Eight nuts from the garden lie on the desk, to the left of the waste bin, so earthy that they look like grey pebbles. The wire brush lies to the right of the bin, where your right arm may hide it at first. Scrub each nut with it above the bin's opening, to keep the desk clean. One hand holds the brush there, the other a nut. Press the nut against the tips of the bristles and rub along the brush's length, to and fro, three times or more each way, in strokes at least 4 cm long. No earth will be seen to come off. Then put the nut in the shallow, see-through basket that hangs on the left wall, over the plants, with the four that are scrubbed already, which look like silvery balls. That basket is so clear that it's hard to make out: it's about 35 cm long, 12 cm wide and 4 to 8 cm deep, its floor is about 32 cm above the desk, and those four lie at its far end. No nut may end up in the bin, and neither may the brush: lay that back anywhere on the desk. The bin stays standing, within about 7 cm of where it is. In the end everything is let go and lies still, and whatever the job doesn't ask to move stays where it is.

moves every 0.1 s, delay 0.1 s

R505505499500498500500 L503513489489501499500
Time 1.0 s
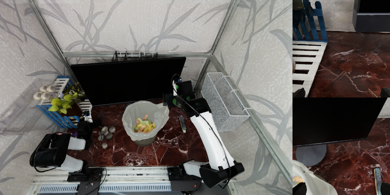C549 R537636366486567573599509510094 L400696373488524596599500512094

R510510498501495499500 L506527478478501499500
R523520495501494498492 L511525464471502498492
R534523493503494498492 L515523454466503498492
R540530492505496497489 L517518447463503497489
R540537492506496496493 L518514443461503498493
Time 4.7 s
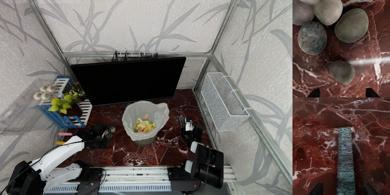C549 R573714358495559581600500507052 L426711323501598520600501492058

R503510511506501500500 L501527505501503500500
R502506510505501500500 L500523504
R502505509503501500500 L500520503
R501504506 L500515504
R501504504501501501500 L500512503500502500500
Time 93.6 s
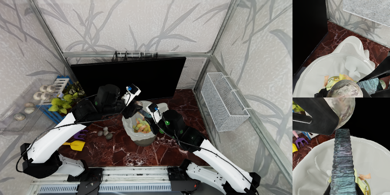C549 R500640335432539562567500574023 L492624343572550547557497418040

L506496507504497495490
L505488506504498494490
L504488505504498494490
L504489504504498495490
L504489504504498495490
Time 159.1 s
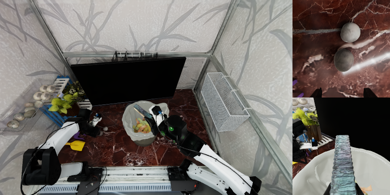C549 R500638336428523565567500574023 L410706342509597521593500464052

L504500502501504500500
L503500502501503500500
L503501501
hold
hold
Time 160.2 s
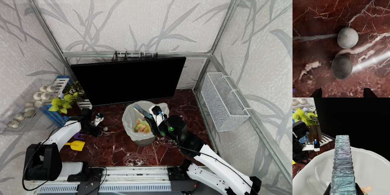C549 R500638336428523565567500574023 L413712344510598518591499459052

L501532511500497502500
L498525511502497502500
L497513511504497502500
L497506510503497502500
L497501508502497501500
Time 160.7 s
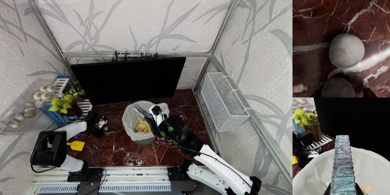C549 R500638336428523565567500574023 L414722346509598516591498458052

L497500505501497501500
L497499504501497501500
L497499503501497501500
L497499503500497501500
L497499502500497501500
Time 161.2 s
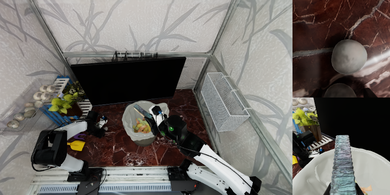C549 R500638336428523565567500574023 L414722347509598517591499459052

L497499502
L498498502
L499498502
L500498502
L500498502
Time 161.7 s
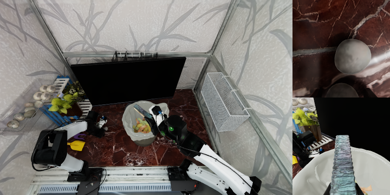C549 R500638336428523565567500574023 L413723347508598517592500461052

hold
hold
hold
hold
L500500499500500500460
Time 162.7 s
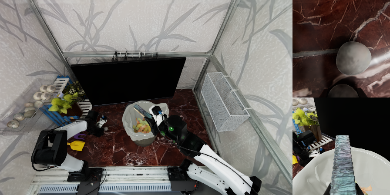C549 R500638336428523565567500574023 L413722347508598518592500461033

L501489495501501498490
L501477491503501496490
L506456490508502494490
L510441490512503492490
L520431490514507491490
L527426491514510490490
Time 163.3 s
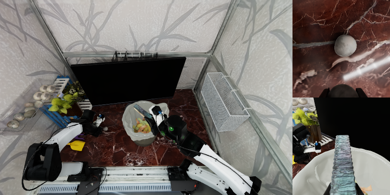C549 R500638336428523565567500574023 L414708345512595528592500461033

L534425491513512490490
L538426490512514490490
L540427489512514489490
L539428489512514489490
L541427490512513488490
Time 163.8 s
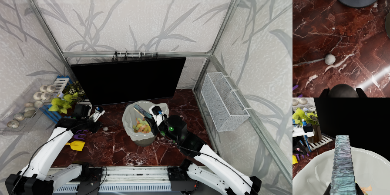C549 R500638336428523565567500574023 L428674344528584546584501446033

L542427492512512488490
L546427493512512488490
L547428495512511487490
L551431498511510487490
L553434500511509487490
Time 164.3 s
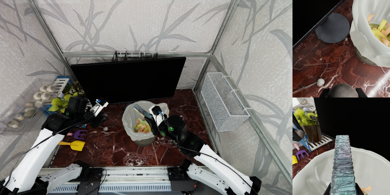C549 R500638336428523565567500574023 L444647342546571553574502433033

L558438502511508487490
L561440504512506487490
L567444508512505487490
L572446511512504486490
L570453513512503486490
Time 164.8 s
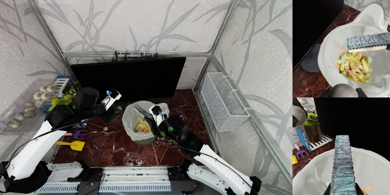C549 R500638336428523565567500574023 L469627340563559550563500422033

L567459513512503486490
L552475514510502488490
L540487515509501489490
L525499513506500492490
L517507511504499495490
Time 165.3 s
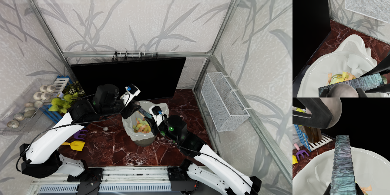C549 R500638336428523565567500574023 L491622342570551550558501418033

L513503507504500495490
L510496506504500495490
L508489505505500494490
L508486504505500494490
L507487504505500494490
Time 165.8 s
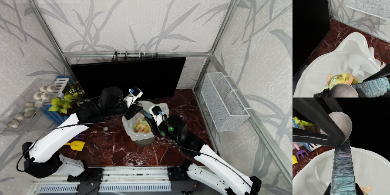C549 R500638336428523565567500574023 L493627344569552550558501418033

L507488504504500494490
L506490503504500495490
L504492502503500496490
L502494501
L500496500
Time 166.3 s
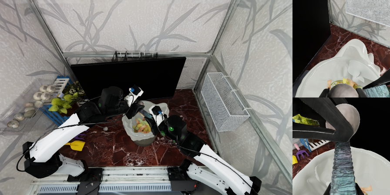C549 R500638336428523565567500574023 L494624345571547552558501418033

L499498500
L498499499
L498499499
L498499499
L498499499
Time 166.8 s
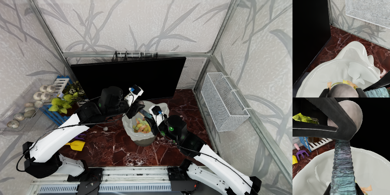C549 R500638336428523565567500574023 L495624345572546552558501419033

hold
hold
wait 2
L494508505
L487514510
L486517511
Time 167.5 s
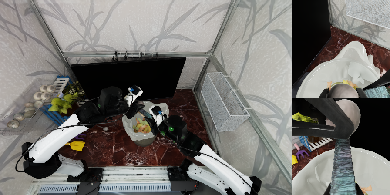C549 R500638336428523565567500574023 L494625345572546552558501419033

L489513510
L498510503502503499490
L504511498503504499490
R500498500 L515513488502503500490
R500496500 L527516478502503500490
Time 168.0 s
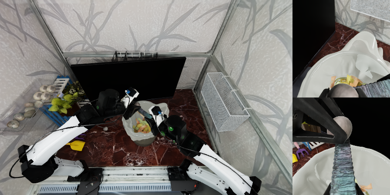C549 R500640335428525565567500574023 L489631348571547553560500420033

R500494500502500502490 L534513473
R500492501503500503490 L536511472
R499489501503500504490 L526507482
R499490501503500503490 L520507491497499502490
R499491500503500503490 L502509507497499503490
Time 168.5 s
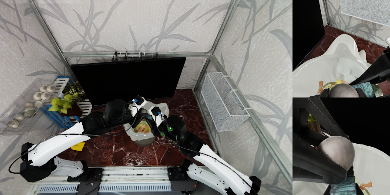C549 R500641335428526565567500574023 L499632338573543553558503419033

R500492500502500502490 L488513517497500503490
R500494500 L478515522497501504490
R500495500 L472515525497500505490
R500496499 L474516521498501506490
R500498498 L478518517498502507490
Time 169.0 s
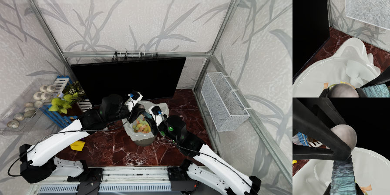C549 R500639336428523566568500574023 L494630344574541554559499420033

L483517511498503507490
L486515509498502507490
L502517495498502507490
L516519483498502507490
L524518477498501506490
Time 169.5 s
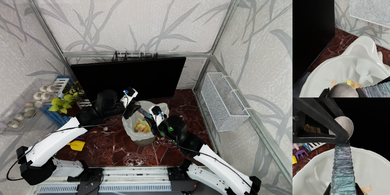C549 R500639336428523566567500574023 L490630348573541554559500420033

L530518472497502506490
L527519478496500505490
R500499502 L525519483496499505490
R499497502 L520515489495499505490
R499496502 L517512491495500504490
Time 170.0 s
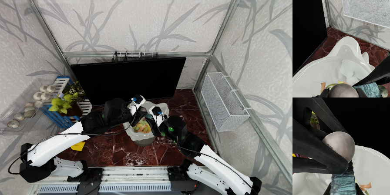C549 R501640335429524566568500574023 L499631339573542555559503419033

R498496501 L500514504496500504490
R498497501 L484518515496501505490
R498498500 L476518521496502505490
R500498500 L471517524497501506490
R501497499 L474517520498502506490
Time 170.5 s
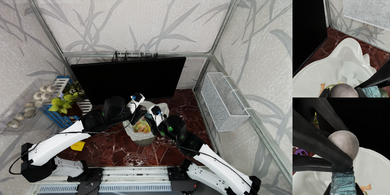C549 R500639336429524566568500574023 L496630342573541554559500420033

R501499498 L478518515498503507490
R501500498 L483517511497503507490
R502501499 L487515509497503507490
R502501499 L503517495497502507490
L516518483498502507490
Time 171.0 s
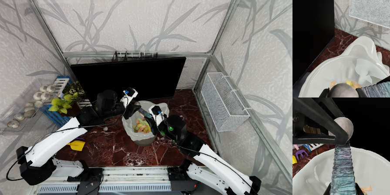C549 R500639336428523566567500574023 L489630348574541553559499419033

L524518476498501507490
L530518473497502506490
R498500502 L529519476496501505490
R498500502 L527519481495500505490
R498500502 L521517487495500505490
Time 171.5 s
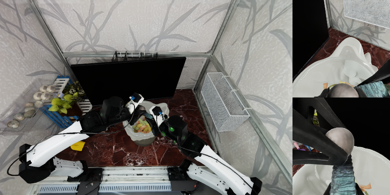C549 R501639335428524566567500574023 L498630340573541555559503419033

R498499502 L517514490495501505490
R498499502 L499517504495501505490
R498500501 L486520514495501506490
L478521519495502506490
L472520522496502506490
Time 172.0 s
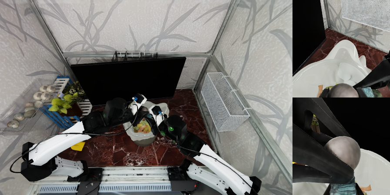C549 R500639336428523566568500574023 L498630341574540554559500419033

R502501499 L473520520497502507490
R502501499 L477520516497503508490
R502502498 L483518511497503508490
R501502498 L487516508497503508490
R502502499 L502518495497502507490
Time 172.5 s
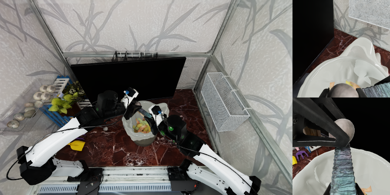C549 R500638336428522566567500574023 L490630348574541553559499419033

R502502499 L515519483498501507490
R502501499 L524519477498501507490
L529519473497501506490
R499502502 L528520477496500506490
R498501502 L526520481495500505490
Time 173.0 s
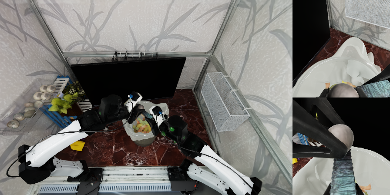C549 R501639335428523566567500574023 L496630342573541554558503419033

R498500502 L520517487495500505490
R498499502 L516514491495500505490
R499498502 L500516503495501505490
L486519514495501505490
L477520520495502506490
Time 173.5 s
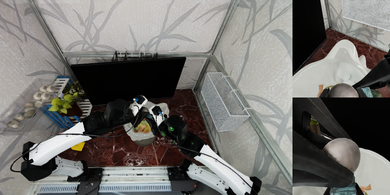C549 R500639336428523566568500574023 L500630339574541554559501419033

L472520523496502506490
R501500498 L474519520497502507490
R501501498 L478520515498503507490
R501502498 L484517511498503508490
R502502499 L487515508498503508490
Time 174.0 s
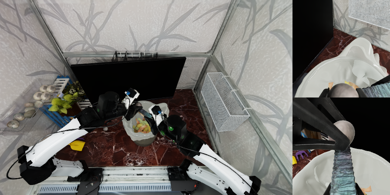C549 R500638336428522566567500574023 L491630347574541554560499420033

R502501499 L494500504497502507490
L498485501497502507490
R500502499 L497470496498501506490
R499506501 L493465490499501505490
R499509502498500498490 L492482490498501505490
